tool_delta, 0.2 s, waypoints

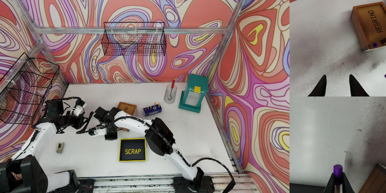R -205 816 364, -26 97 -3, -16 -1 99, 13. L -349 730 441, 33 75 58, 87 0 -49, 35. Camera 874, 0 77 64, 100 0 0

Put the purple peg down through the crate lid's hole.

R513493525507505485487 L500500499500500500499
